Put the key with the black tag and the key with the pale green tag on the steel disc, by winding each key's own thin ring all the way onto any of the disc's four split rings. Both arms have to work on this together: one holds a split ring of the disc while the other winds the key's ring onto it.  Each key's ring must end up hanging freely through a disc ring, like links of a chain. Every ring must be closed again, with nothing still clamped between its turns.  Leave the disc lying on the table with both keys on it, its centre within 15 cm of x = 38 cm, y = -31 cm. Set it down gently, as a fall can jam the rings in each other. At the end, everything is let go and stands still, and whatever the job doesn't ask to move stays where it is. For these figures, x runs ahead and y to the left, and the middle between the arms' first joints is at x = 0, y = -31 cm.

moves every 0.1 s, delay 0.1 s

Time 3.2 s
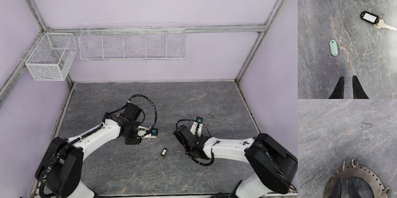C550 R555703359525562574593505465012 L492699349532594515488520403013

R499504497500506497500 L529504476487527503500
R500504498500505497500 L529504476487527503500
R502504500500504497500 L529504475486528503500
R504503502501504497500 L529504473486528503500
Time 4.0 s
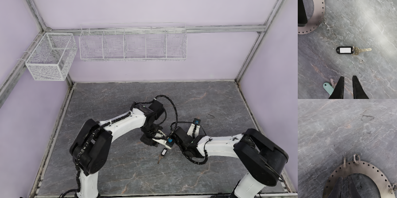C550 R554707358527563572592504461012 L509702341528595487446504416013

R505501505502502497500 L515504481489515501500
R505501504502502497500 L511508481490511501500
R505500504501501496500 L506508482492507501500
R505501503501501496500 L503508485494504500500
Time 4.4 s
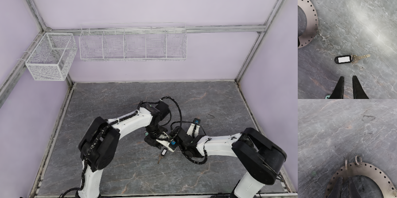C550 R554708359527563573592505461012 L513704339526594479437500422013

R505501503501501496500 L503508486494503500500
R506501503501501496500 L503511486494502501500
R506501502501501496500 L502513486494501501500
R506501502500501496500 L501514485494501501500
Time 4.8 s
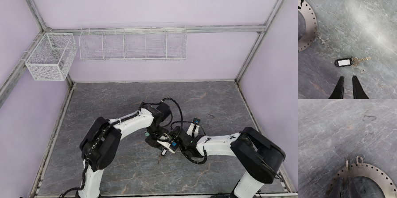C550 R554708360527562573592506461012 L514705338527594479436501423013

R506501501500501495500 L500511486494501501500
R507502500500501495500 L499508488494501502500
R506501500500501495500 L499505489494500502500
R506500500500501496500 L499505489494500502500
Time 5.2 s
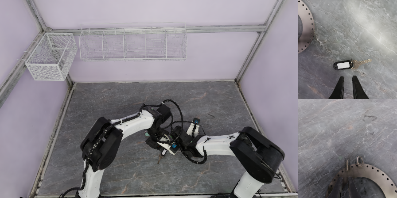C550 R554708360527562573592506461012 L514707338527594479435501424013

R506500500500501496500 L499504489494500502500
R505499500500501497500 L499504489494500502500
R504499500 L498503490495500502500
R503500499 L498501492496500501500
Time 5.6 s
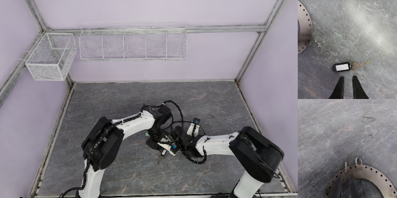C550 R555708360529561573592503460012 L515708336526594476435499424013

L498500495
L498500497
L498500498
hold
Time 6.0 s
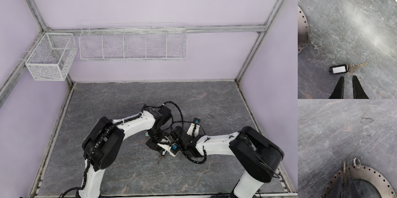C550 R555708360530561573592502460012 L514708335526593474435497424013

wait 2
R500502503 L501504500
R500504506 L502508499
R500505509501499501500 L504511499
R498504511502499502500 L506513499
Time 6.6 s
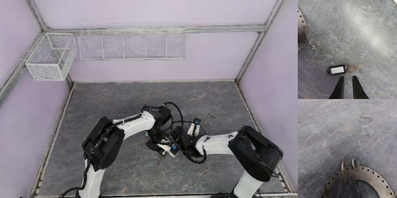C550 R557710361532562572591500459012 L514709334525593473435496424013

R496502509503499503500 L507510501
R495502507502499503500 L507508502501500499500
R496503507501498503500 L508508503
R496502505501499503500 L507507503
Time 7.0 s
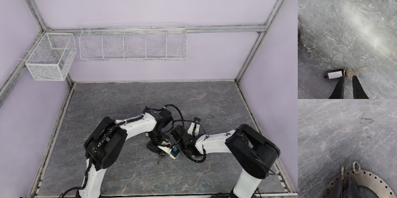C550 R557710363532561573591501459012 L515712333524593473435494424013

R496502506501499503500 L507507502
R495504505501498503500 L506506502
R496504506501498503500 L506507501
R496505506501498503500 L506508501
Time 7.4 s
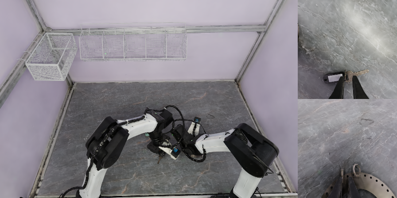C550 R558711364532560573591501459012 L515713333524593473435495424013

R496504505500498503500 L505507502
R495504503500498503500 L505505502
R495503501500498504500 L504503503
R494502501500498504500 L504502503
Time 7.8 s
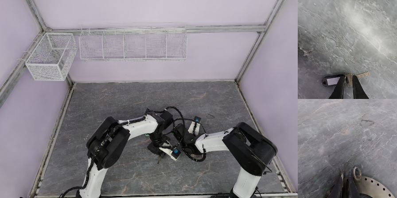C550 R558711365532560573591501459012 L516714333524593473435495424013

R494503500500498504500 L504502502
R494503500499498503500 L504502502
R495503500499498503500 L503502502
R497502499 L502502501
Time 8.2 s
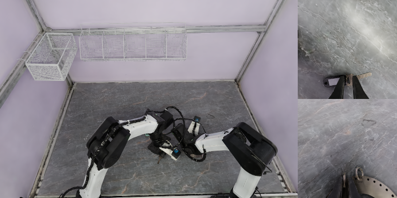C550 R557712365530560574592503460012 L517715333525593474435496424013

R498502499
hold
hold
hold
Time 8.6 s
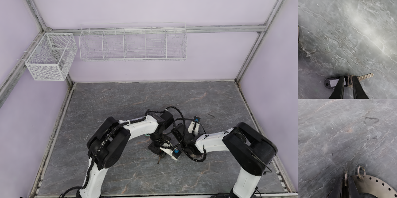C550 R556712365529561573592504461012 L517715333526593474435496424013

hold
R501499500500501500488 L499500500500501500488
R501499500500501500488 L499500500500501500488
hold
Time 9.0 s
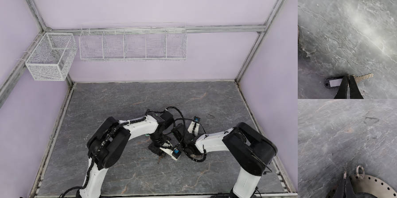C550 R556712365529561573592504461002 L517715333526593474435496424002

hold
hold
hold
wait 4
L497488502
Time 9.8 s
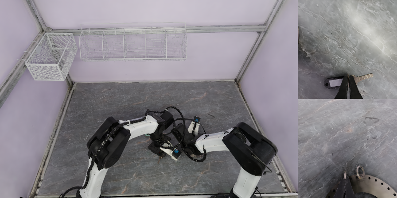C550 R556712365529562573592504460002 L517715333525593474435496424002

L494476503
R492496502501492499499 L492465506
R485493504501484499499 L493455509
R478490505501477500499 L490455511499493500499
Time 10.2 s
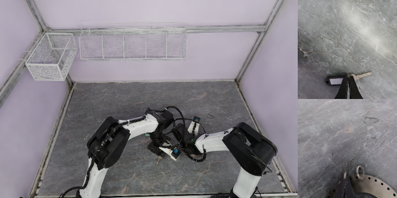C550 R556712365526562574594501466002 L515710334523593471434493425002

R472487506501473502499 L487459510497487502499
R468484507502471503499 L485468507494481504499
R467483509503470503499 L484475506492477506499
R467484508504469503499 L484477506492475507499
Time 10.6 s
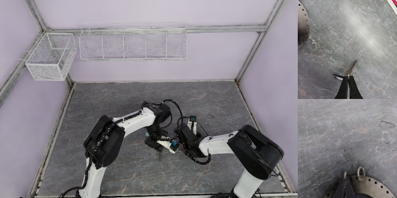C550 R551711366510564576599501486002 L511706336522592469444485418002

R467485507505468503499 L486477507492474507499
R467485506506468504499 L486478508492473507499
R465484505507467505499 L486480508491473507499
R464482505508467506499 L486481508491473507499
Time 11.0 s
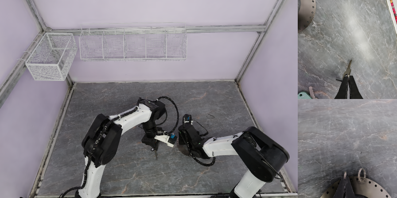C550 R546711366490566575599501512002 L506703338522591466467474409002

R464480504510467506499 L486483507491473508499
R464479503511467507499 L486485506490473509499
R464478502511467507499 L486486506490473509499
R464477501512467508499 L486487507490473509499
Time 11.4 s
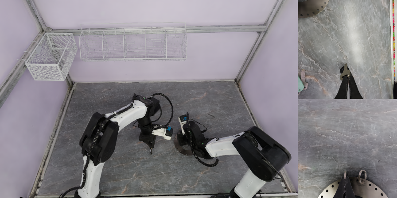C550 R541710367469564570593504538002 L502701340523590463492464407002

R464478499512467508499 L485489507489473510499
R465480496512467508499 L485490506489473510499
R465483494511467508499 L486491505488473510499
R466485492511467508499 L489492502489473510499
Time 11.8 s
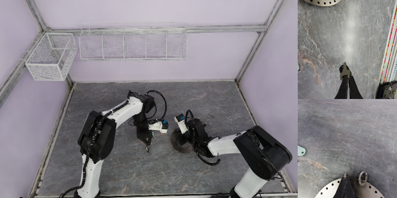C550 R534708367446558561578506563002 L497699342524588459521454414002

R466484491511467509499 L492493501489473510499
R465480491512467511499 L495495499489473510499
R464476491512467512499 L496497498489472510499
R463474490513466513499 L497499497489471510499
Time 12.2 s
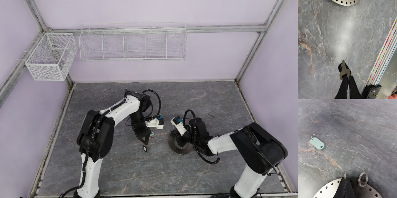C550 R529709365431555548562509578002 L496699343526587458542450424002

R464474488513466514499 L496501496489471510499
R465476484512467514499 L496502496489472510499
R466478480511467514499 L498500499491472509499
R468478476510467514499 L499499501491472509499
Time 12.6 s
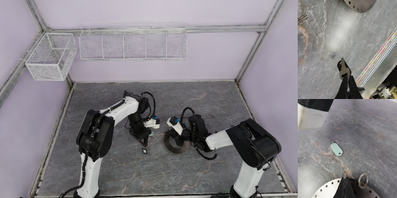C550 R521706362416546530539511592002 L494701340529584454564447444002

R469478475510467514499 L499499501492472509499
R472480471509467513499 L499498501492472509499
R474482468507467512499 L498498501491472509499
R478486465505466510499 L499496501492472509499
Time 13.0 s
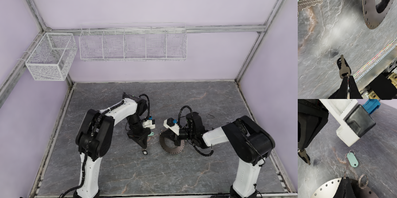C550 R514703359408537510514509599002 L494703339532582452580450467002

R480489463503467508499 L499495502493474508499
R485492467502473507499 L499494502495479506499
R489495467501476506499 L500492503497482505499
R492497469500479505499 L500491504498484504499
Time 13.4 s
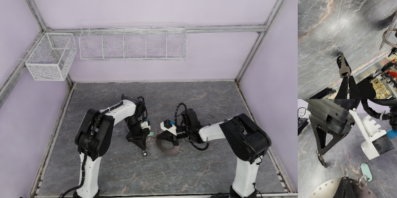C550 R510701353406534489491508599002 L493705339535580451588455488002

R492496473501480505499 L499490504498485504499
R492495475501482505499 L499490504499487503499
R493495477501483505499 L499490504500488503499
R495496480500487505499 L498491502497484505499
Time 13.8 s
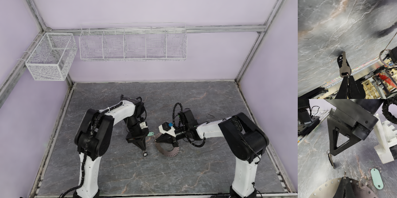C550 R508701349409534477478507597002 L493706338537579451591459502002

R496496484499490506499 L498492502495480506499
R497496487499492506499 L498492502493477508499
R496495488500493506499 L497493502492475509499
R496495489500493506499 L498493503496481507499
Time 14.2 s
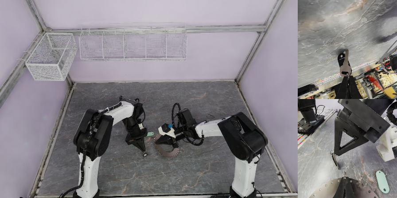C550 R508701348410534475476508597002 L493706337540577450592466520002

R496494490500494506499 L498493504499487505499
R496495492500494505499 L498493506502493503499
R497496494500496504499 L498493506503495501499
R498496497501498503499 L498492506504497501499
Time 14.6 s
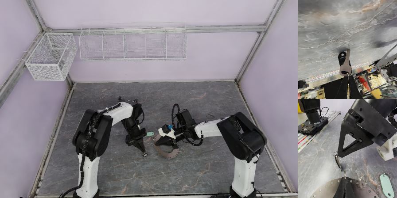C550 R507701346410531470471507595002 L493706337541576451591470529002

R499497500 L498493505504497501499
R499498501 L498493504504498501499
L497495503
L497498501
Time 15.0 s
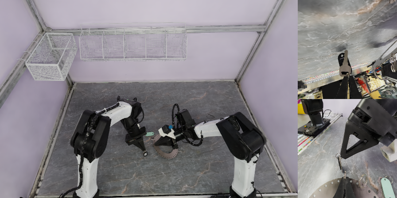C550 R507700345409529470470505595002 L493704339543578455590469531002

L498501500
hold
hold
hold
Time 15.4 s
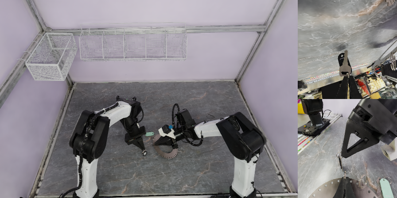C550 R507700346409529470470505595002 L492704339542579455590469531002

hold
R501501499506498501499 L502500500
R501501499513496503499 L504500500
R501502498519493505499 L506500501
R501502498523492506499 L507500502
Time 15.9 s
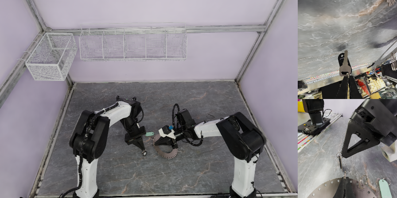C550 R506699346409529470467497594002 L492704339542579455590470531002

R501502498525492506499 L508500503
R501502498525492506499 L509500504
R501502498525492506499 L511499505
R501501498526492506499 L511500505
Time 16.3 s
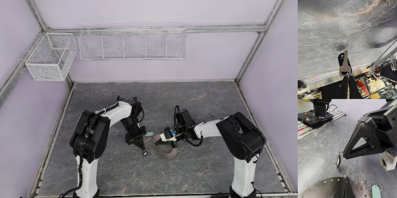C550 R506699345410530469461474588002 L493704339542579456590470531002

R502502498526492506499 L511501504
R502501498527492507499 L511503503498500499499
R502501499527492507499 L511503504
R501500499527492507499 L512504504
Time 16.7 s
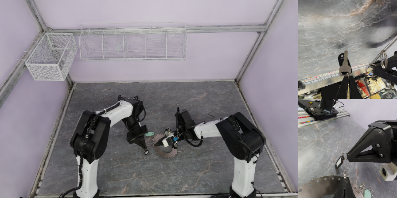C550 R506699344410531469457449574002 L495703340542580457590469531002

R501499500528492507499 L512504503
R501500500528492507499 L512504502497501499499
R501500500521494505499 L511503501497501499499
R501499500514497502499 L509503501497500499499
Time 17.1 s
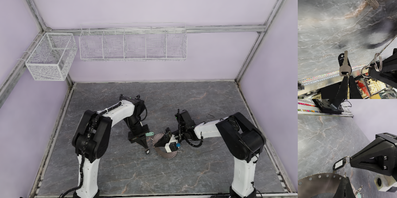C550 R506699344410531469456433559002 L496703341542580457590469530002

R501499501508499501499 L507503499497500499499
R501499501505500500499 L506503499497500499499
R501499501504500499499 L506503499497500499499
R501499501504500499499 L506503499497500499499
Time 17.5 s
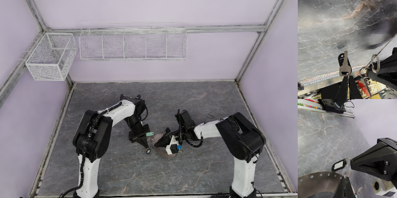C550 R506699344410532469456429555002 L497703341542580457590469530002

L505503499497500499499
R501498501 L504502499
R501498500 L502500499
hold
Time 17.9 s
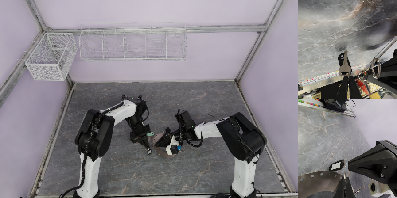C550 R506699344411533470455428553002 L498704341543578455590469531002

hold
hold
hold
hold
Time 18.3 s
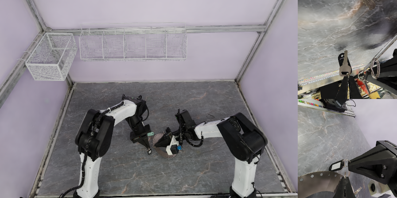C550 R507699344411534470455428553002 L498704341543578455590469531002

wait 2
L501500500
L502501500499501500499
L504501500
L504501500
L504500500498501499499
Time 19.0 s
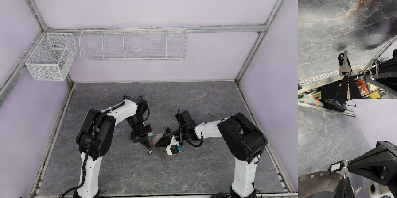C550 R507699344411534470455428553002 L499704341542578454590469531002

L503499500
L503499501
L503499499498501499499
L503499500
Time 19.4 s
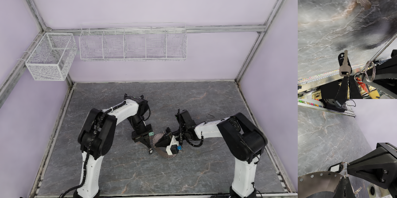C550 R507699344411534470455428553002 L500704341543577453590469531002

L503500500498501499499
L503500500
L503499499498501499499
L502499499
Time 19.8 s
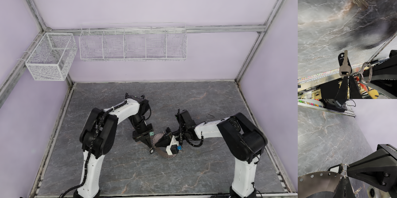C550 R507699344411534470455428553002 L501704342543576451590470531002

hold
hold
hold
hold
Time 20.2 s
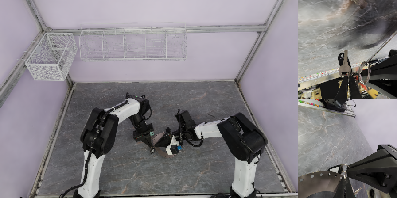C550 R507699344411534470455428553002 L501704342543576450590470532002

hold
hold
hold
hold
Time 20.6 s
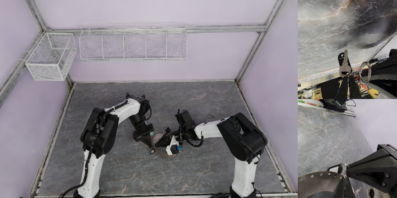C550 R507699344411534470455428553002 L501704341543575450590469531002

L501499501
L502499501
L503499501
L503499500
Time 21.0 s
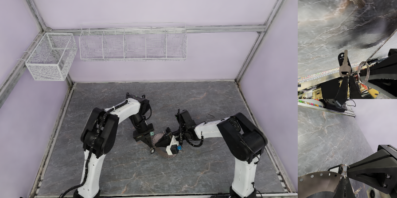C550 R507699344411534470455428553002 L502704342543575450590469531002

L503499500
L504499500
L503499501
L503498501
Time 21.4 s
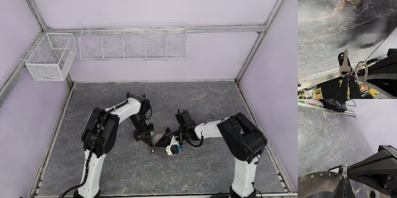C550 R507699344411534470455428553002 L502703342543575450590469531002

L502498501
L502497501
L502498501
L502498501
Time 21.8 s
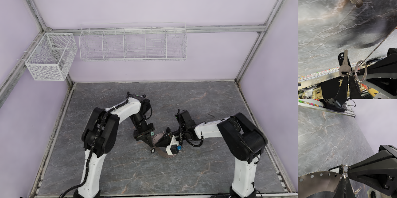C550 R507699344411534470455428553002 L502703342543575449590470531001

L502499502
L502499502
L502499502
L502499502
L502499502
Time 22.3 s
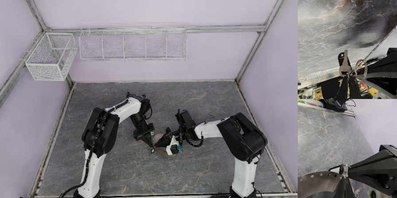C550 R507699344411534470455428553002 L502703342542575449590470531001

L502499502
R499500500496502499499 L502500502
R499500500492503498499 L502501503
R500500500489504497499 L501500503
R500501499488504497499 L501499504
R500501499487504496499 L501499504
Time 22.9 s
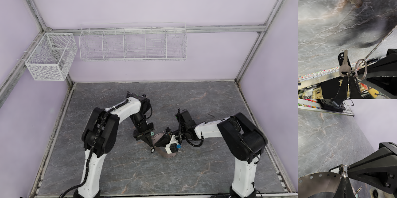C550 R506699344410533470456434560002 L502703342542575450590470531001

R500501498487504496499 L500499505
R500501498486504496499 L500499505
R500501498486504496499 L499498505
R500501498490503497499 L499498505
